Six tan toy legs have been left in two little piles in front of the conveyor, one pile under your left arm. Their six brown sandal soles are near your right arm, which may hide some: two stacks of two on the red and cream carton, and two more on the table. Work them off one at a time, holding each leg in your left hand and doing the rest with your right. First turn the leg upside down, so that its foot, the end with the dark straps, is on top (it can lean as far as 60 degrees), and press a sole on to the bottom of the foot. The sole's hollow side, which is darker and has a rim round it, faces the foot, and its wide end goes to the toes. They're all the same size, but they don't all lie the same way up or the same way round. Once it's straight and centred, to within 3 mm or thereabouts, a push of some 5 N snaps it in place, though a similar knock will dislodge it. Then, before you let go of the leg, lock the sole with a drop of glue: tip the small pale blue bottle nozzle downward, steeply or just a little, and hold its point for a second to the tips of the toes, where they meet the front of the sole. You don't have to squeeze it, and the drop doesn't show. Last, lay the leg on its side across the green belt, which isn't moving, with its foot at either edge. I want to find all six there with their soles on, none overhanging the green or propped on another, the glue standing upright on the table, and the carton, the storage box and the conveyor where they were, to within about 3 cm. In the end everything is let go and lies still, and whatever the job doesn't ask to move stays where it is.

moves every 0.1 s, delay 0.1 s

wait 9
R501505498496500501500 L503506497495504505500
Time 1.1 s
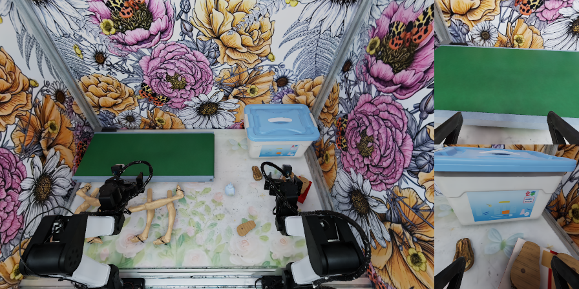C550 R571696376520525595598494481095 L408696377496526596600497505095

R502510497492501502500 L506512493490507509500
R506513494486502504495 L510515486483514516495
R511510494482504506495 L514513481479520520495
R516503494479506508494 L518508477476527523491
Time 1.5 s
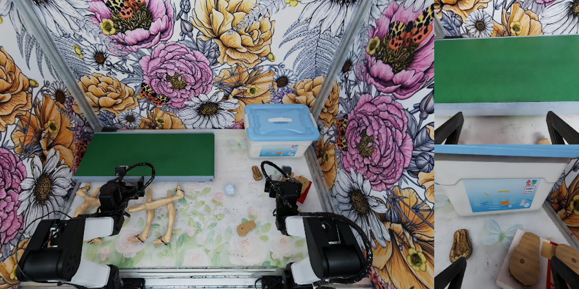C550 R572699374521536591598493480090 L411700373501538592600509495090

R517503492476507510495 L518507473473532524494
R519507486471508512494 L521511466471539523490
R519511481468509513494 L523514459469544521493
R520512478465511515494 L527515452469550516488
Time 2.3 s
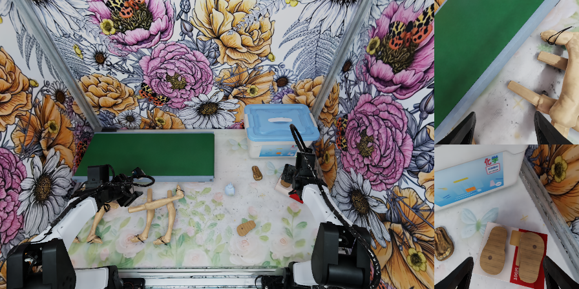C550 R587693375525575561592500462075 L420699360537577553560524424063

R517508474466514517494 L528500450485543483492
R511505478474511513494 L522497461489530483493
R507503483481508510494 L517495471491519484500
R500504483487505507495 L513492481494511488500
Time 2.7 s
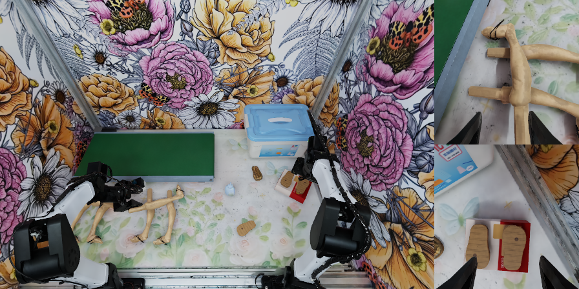C550 R595693374521591537586500449067 L425702350558578522528507404052

R498504485491503505500 L510491487496506490500
R498503488494502504500 L508490492497503492500
R498502492496502503500 L507491494497501493500
R499500494497502502500 L506492495497501494500
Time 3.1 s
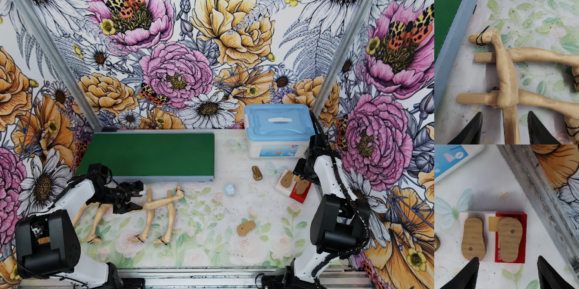C550 R595694371519594530585500448064 L426702347562576517521504402051

R499500495497502502500 L506492495497500494500
R500500496 L505494496498500495500
R500500498 L504497496498500496500
L502498498
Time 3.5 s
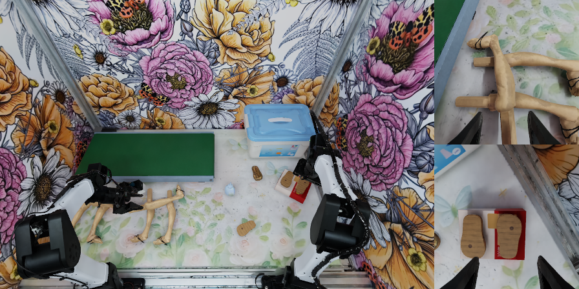C550 R595694370518594528584500446064 L427700346565574516521502402051

hold
hold
hold
hold
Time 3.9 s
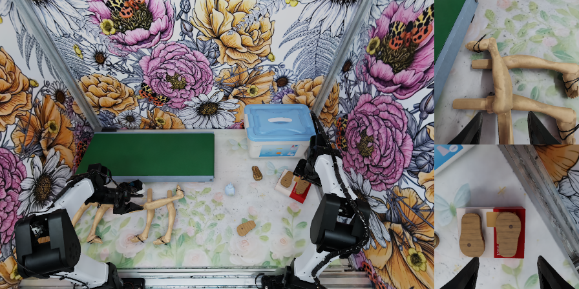C550 R595694369517595527584500446064 L428700345567573515521500402051

R502502506503499499500 L500505505498496504500
R504504511504499499500 L500509510496492508500
R507513515505499499500 L509515513494490512500
R508523516504500499500 L517520515492490516500
R508532512501500499500 L522522513493492516500
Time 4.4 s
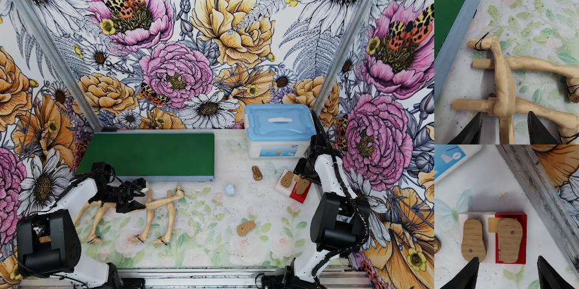C550 R596695372518594530584501446064 L431701347563576514525497403051

R506538507 L522524512495493515500
R504534503498499500500 L515524512498494511500
R503528500 L510525511500495508500
R502518500499499500500 L505525507500495506500
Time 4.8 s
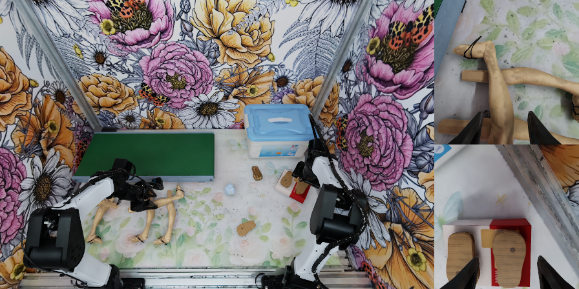C550 R597705374517595527583501445064 L440706349555583510526494404051

R501514498 L503525503499496506500
R500510498 L502520501499498505500
R500508497 L501516500499498505500
R499508497 L498512500500498504500
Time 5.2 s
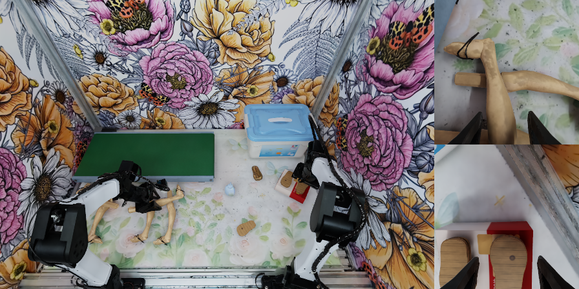C550 R598708375517595528583501445064 L442711349554584509528492404051

R499508496 L498510499500498504500
R499508496 L497509500501499504500
R499508496 L497509500501499504500
R499506496 L497509500501499504500
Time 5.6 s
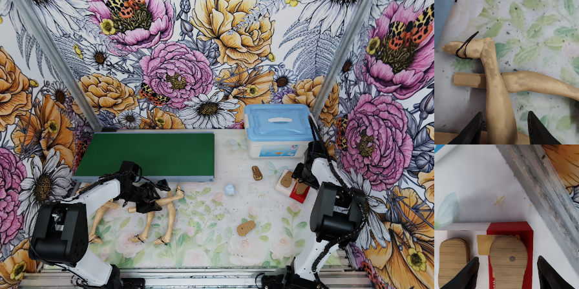C550 R598708374517595527583501445064 L442712349554584509528492404051

R500503499 L497509499500499504500
L498507500500499504500
L498504501
L499502501
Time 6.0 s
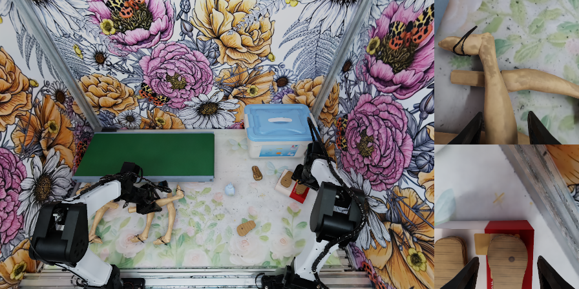C550 R598709374517595527584500446064 L442713349551585509529493404051

hold
hold
hold
hold
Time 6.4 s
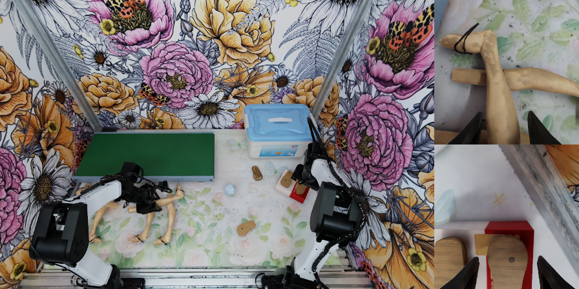C550 R598709374517595527584500446064 L441714350550586510529494405051

R500500499499500500495 L501500499500500499460
R500500499499500500495 L501500499500500499460
R500500499499500500494 L501500499500500499469
R500500499500500500494 L500499499500500499471
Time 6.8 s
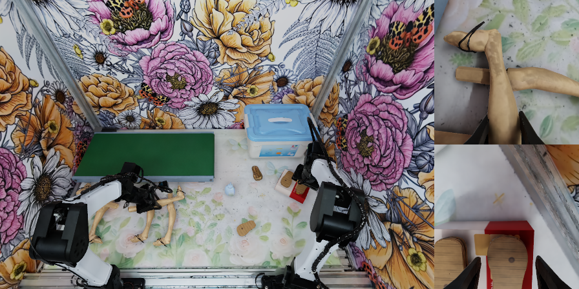C550 R598710374517595527584500446059 L441714349550586510530494405030

R500499499500500500494 L500499499500500499471
R500499499500500500494 L500499499500500499471
R500500500500500500494
R499500499500500500494
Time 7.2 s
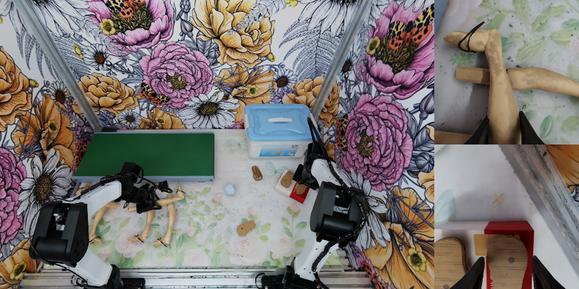C550 R598710374517595527584500446050 L441714349550586510530494405030

R499500500500500500494
R500500499500500500494
R500500500500500500494
R499500500500500500494
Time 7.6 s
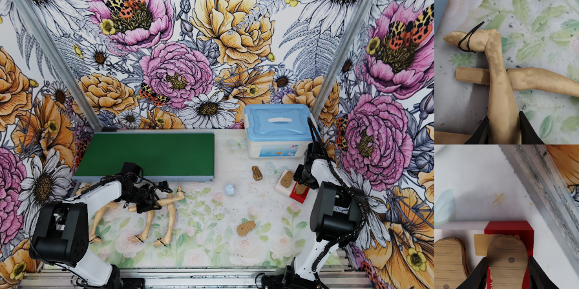C550 R598710374517595527584500446043 L441714349550586510529494405030

R500499500500500500495
R500500499500500500495
R499497498499500500507 L499496498499501500490
R498494497 L498492496
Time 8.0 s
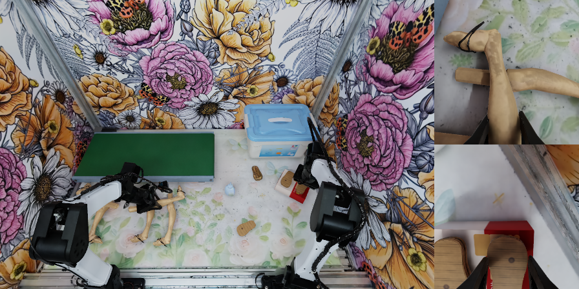C550 R598710374517595527584500446043 L442714349551586510529494405030

R493484497499497502500 L498480500501501500490
R487474498501495504500 L497469505504499499490
R472460497505489508500 L509453520518499495490
R459447497510485511500 L521441535532499491490
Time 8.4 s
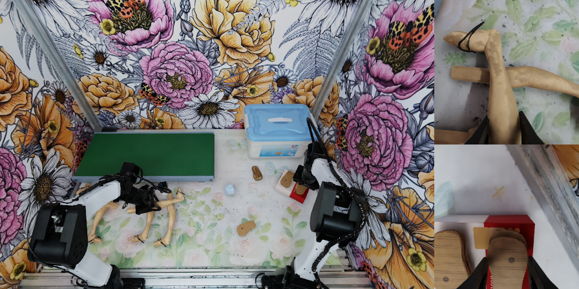C550 R596709372514596524585501447043 L441712347551586508529492405030

R443437495515480514500 L541439532542502485490
R431436491516475516500 L557443523545505480490
R424441486515473518500 L563449512543508476490
R422448480513472519500 L563446512542509473490
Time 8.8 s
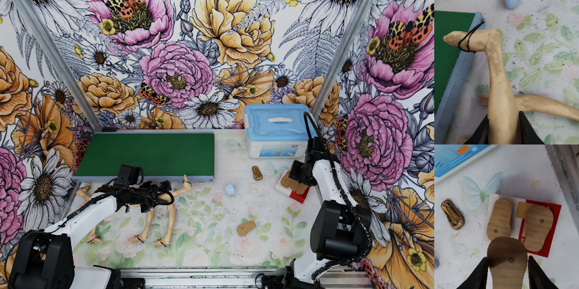C550 R581692370497593538592517465043 L452700350561573532525520405030

R422452478511471520500 L559442514541510472490
R422451477511471520500 L556438513541510471490
R423448477512471520500 L552436511539511470490
R423443479513471521500 L549437507538512470490
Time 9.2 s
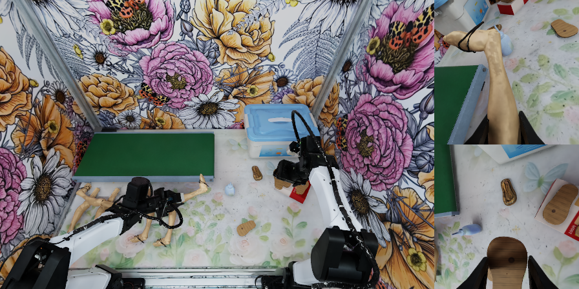C550 R559679363470586542593536493043 L469695347578547541521542411030

R424437480514470521500 L546442505534512471490
R424433481515470521500 L543444501532513471490
R427435482516472520500 L538453501527512474490
R430438483516474519500 L534462500522511478490
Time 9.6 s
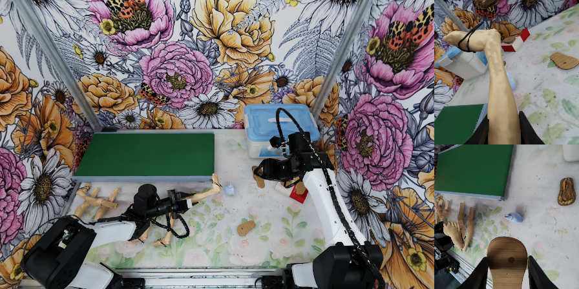C550 R534663357441572537581553526043 L485690346592519534519556419030

R441451486514479516500 L525471501517507483490
R451460490512483513500 L519475503513505487490
R466473493509489510500 L512472506512502489490
R477481494506493507500 L508470508511500491490
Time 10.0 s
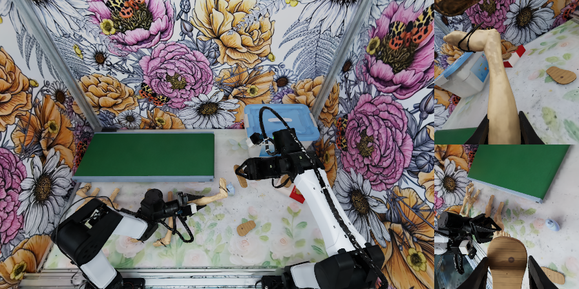C550 R520656353429564529569558543043 L490692343595511528517558420030

R486483498505496506500 L506471509510499492490
R490485498505497505500 L505473509509499493490
R492485499505498505500 L505474509508498493490
R493486499505498504500 L505475509508498493490
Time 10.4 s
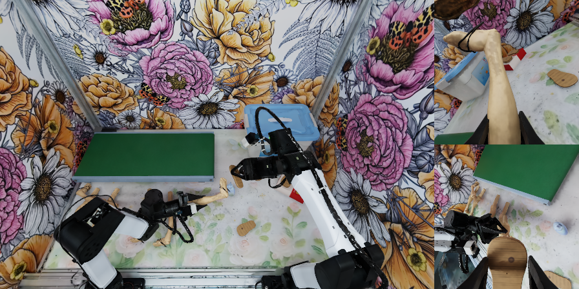C550 R517655353427562528567559545043 L491690343596508527517559421030

R493486498504498504500 L504478508507498494490
R493487497504498504500 L502485507505498496490
R494488498504498504500 L500493505503498498490
R496490499503499503500 L499498503
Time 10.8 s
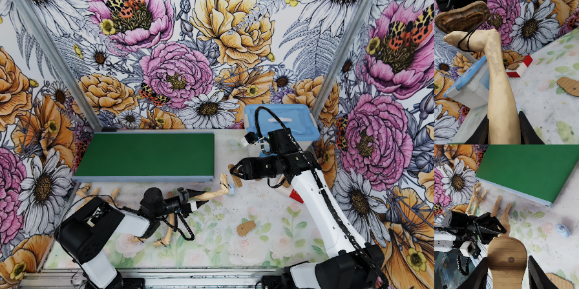C550 R516653352425559528565560547043 L492684345596501527520563425030

R498494499 L499501502
L499503502
L500504501
L500503500
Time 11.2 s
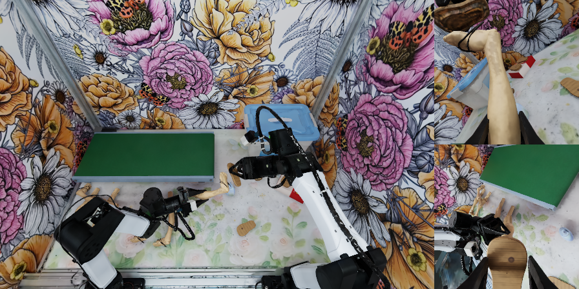C550 R515651352424558529564560548043 L492684345596500528521564426030

L500502500
hold
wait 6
R499504498502500502500
R499508495504501504500
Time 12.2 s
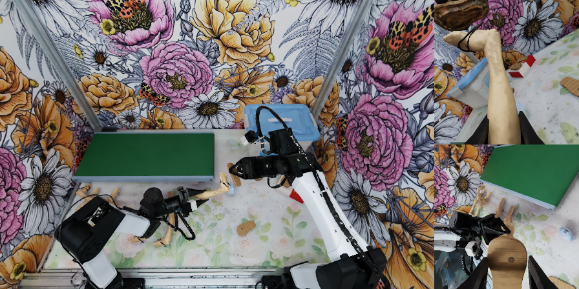C550 R515651352424558529564560548043 L492684346596501528522563426030

R499508495504501504500
R498503497503501503500
R498498503503500502500
R498500503
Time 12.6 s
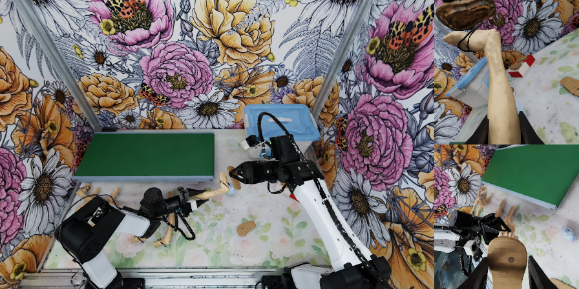C550 R515653350423555531563560549043 L492684346596501528521563425030

R499502501
R499503501
R500503500
R500503500
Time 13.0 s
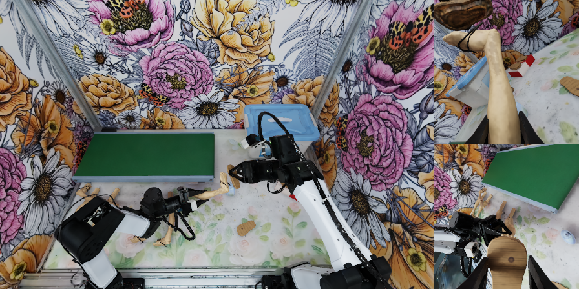C550 R515653351422554532562560550043 L492684346596501528521563425030

hold
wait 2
R499501501
R499501503500500501500
R497503504
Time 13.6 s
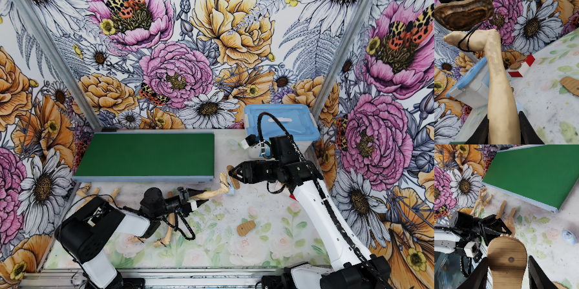C550 R515653351422554532562560550043 L492684346596501528521563425030

R495506505500501502500
R492509504
R490510503
R490508502
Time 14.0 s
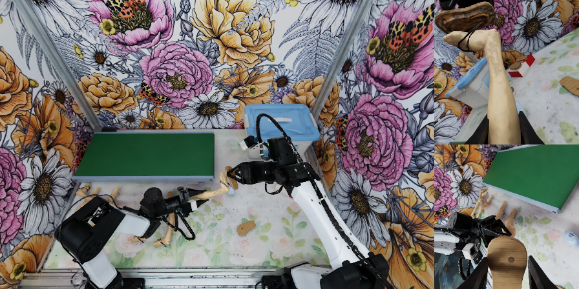C550 R513656351421553531561562550043 L492684346596501528521563425030

R492507503501501499500
R494506501
R496505500500500499500
R495509497497499499500 L502491498503502498490
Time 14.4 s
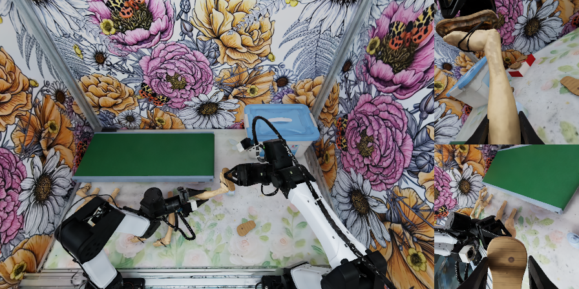C550 R511658351421553531561562550043 L492684346596501529522563426030

R495513494495499498500 L504480496508503495490
R493519490492498497500 L507467492513505492490
R492525487489497496500 L509454489518507489490
R492530484486496496500 L511444485522508487490
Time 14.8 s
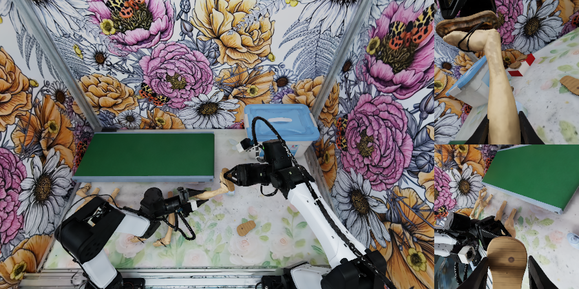C550 R510659351421553531561562550043 L492685346596501529521563425030

R493535481484496495500 L512434482526510484490
R493536481483496495500 L511432482527510484490
R493537480483496495500 L512429480529510483490
R493537480483496495500 L512429480529510483490
R494537480483496495500 L512429480528510483490
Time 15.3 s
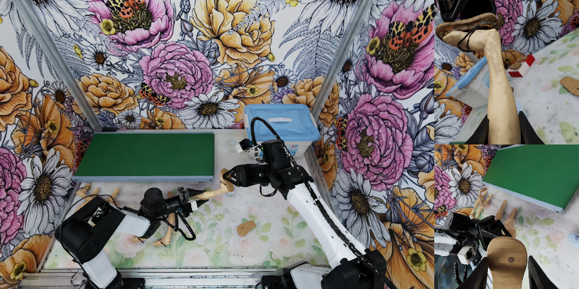C550 R510659351421553531561562550043 L492684346596501529521563426030

R493536481483495495500 L512429480528510483490
R493536481483495495500 L511429480528510483490
R495529485486496496500 L509443485522508486490
R496521489490497497500 L507458491517506490490
R497514493493498498500 L505472495511504493490
R499507496496499498500 L502486498505502497490
R499504497497500499500 L501492499503501498490
R500501499498500499500 L499498500501500499490
L500497500
R500502499 L500497500
R500501499 L500497500
R500502499 L500497500
R500502499 L500497500
R500501499 L500497500
R500502499 L500497500
R500501499 L500497500
L500497500
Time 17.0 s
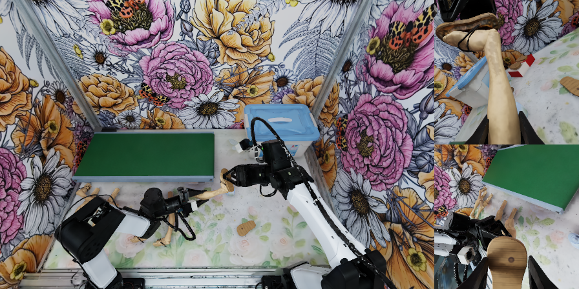C550 R510659351421553531561562550043 L492684346596501529521563425030

R500501499 L500498500
R500502499 L500498500
R500502499
R500502499
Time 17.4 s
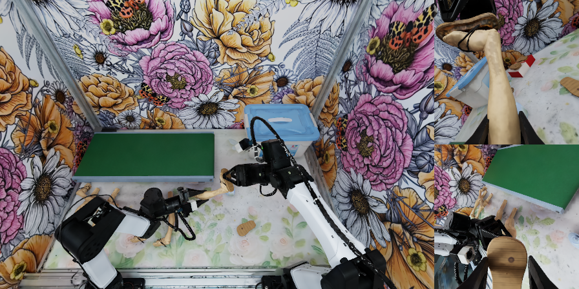C550 R510659351421553531561562550043 L492684346596501529522563425030

R500502499499500500515
R500502499499500500515
R500501500500500500509
R500499503 L500503501
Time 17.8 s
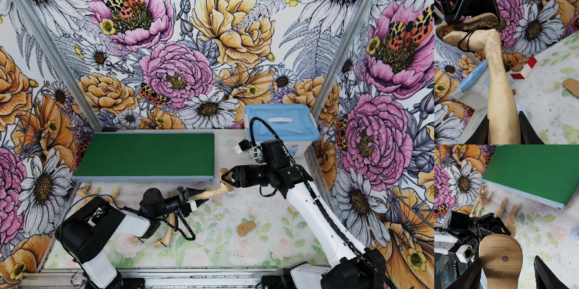C550 R510659350421554529561563548056 L492683345596499528523564427030

R501499503 L500504501
R501499503 L500504501
R503495501504498500500 L500504501
R506490499505496500500 L500504501
R513481507518492502500 L500503500
R519472516530489504500 L500503500
R526485526543488504500 L500503500
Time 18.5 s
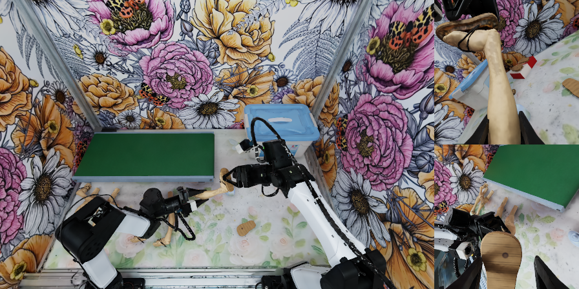C550 R512658351420552529559560554057 L492683345596499529522564427030

R529500531553488503500
R525530522551487501500
R520544517549488500500
R513546513546488499500 L502502505498494501490
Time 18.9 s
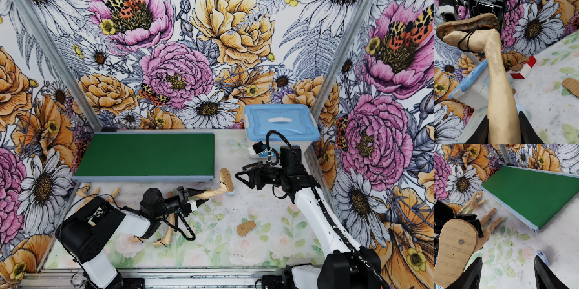C550 R522667358416538540553538575057 L492683345596499529522564427030

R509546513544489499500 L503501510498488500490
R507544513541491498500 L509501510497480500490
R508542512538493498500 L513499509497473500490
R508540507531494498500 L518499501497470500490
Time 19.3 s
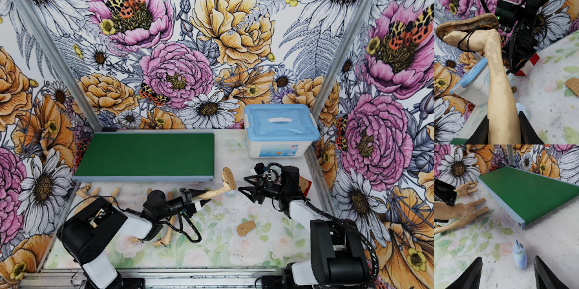C550 R525691360413528541547516587057 L496685346593501536527563427030

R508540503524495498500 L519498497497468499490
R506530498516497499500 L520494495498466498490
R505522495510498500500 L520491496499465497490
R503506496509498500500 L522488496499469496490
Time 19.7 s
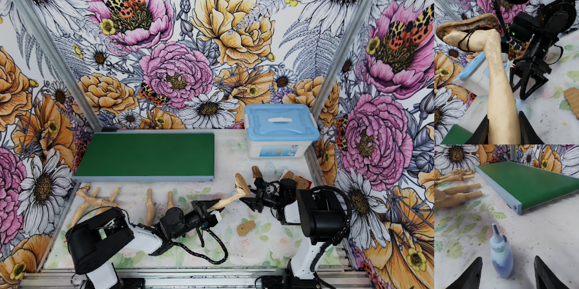C550 R528709360412524542544506590057 L508687338584505554539563433030

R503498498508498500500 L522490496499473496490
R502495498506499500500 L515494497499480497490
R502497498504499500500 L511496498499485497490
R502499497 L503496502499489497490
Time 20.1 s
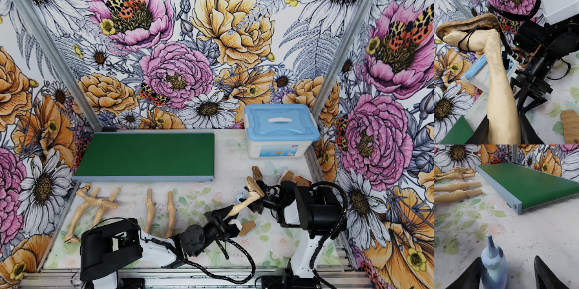C550 R528709360412522542543501590057 L518685332574504567550564441030

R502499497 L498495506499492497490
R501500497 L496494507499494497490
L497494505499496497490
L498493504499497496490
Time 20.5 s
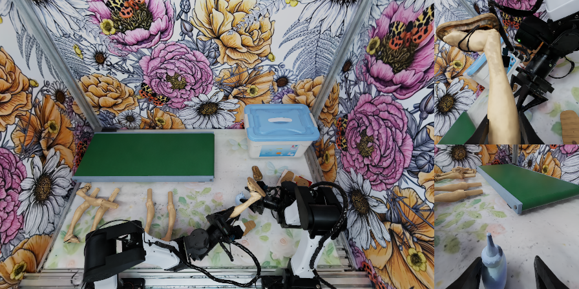C550 R528709360412521542543499590057 L519686331570504571553564444030

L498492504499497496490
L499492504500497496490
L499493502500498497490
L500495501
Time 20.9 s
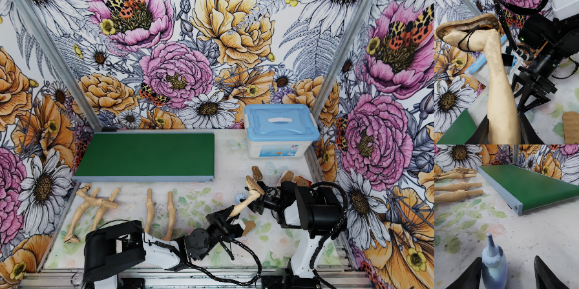C550 R528709359412521542543498590057 L519685332568504573555563445030

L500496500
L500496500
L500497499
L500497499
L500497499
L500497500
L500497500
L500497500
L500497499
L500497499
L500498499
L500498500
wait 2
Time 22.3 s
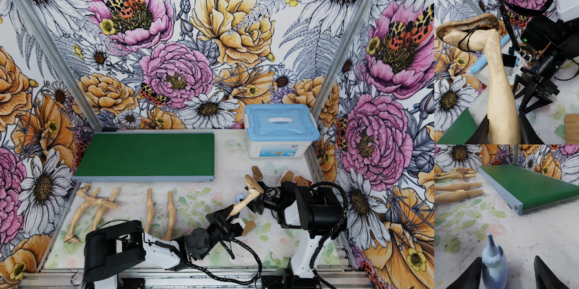C550 R528709359412521542543499590057 L518684333568503573557562445030

hold
R500499500501501500500
R499498499502501500500
R497500497503501500500
R495502496503501500500
R493507496502500500500
R491509498501499500500
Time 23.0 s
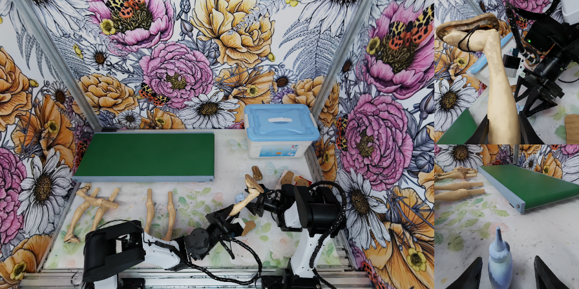C550 R528710357412520542543499590057 L518684333568503573557562445030

R491508501500499500500
R492507502
R495502504
R497499504
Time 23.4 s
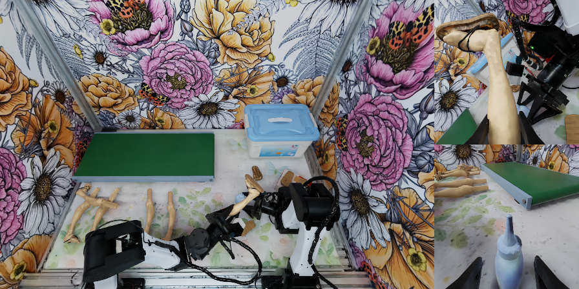C550 R526715356411521540541501591057 L518684333568503573557562445030

R498497505
R498497504
R498497504
R498498504
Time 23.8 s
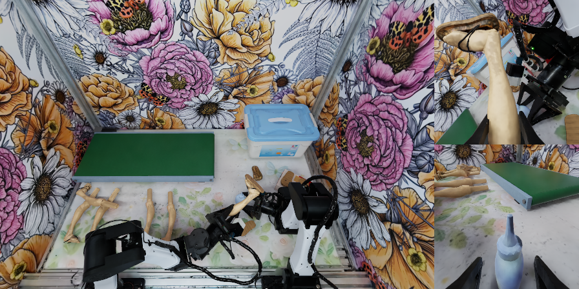C550 R526714356411520540541500591057 L518684333568503573557562445030

R498498503
R499498503
R500498502
R500498502
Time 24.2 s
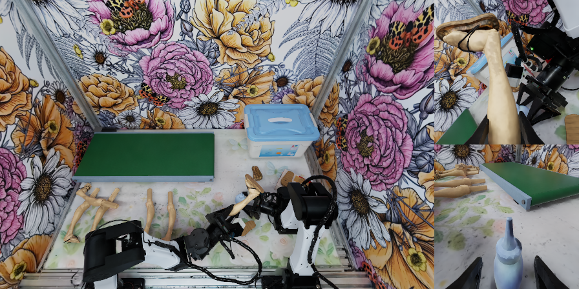C550 R525714357411521541542500591057 L518684333568503573557562445030

R500498501
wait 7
R500499501500500500495
R500499500500500500495
R500499500500500500494
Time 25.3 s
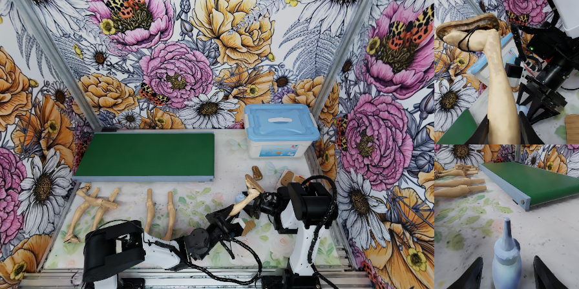C550 R525714357411520541542499591054 L518684333568503573557562446030

R500500500500500500494
R500501499499500500494
R500501499499500500494
R500501499499500500494
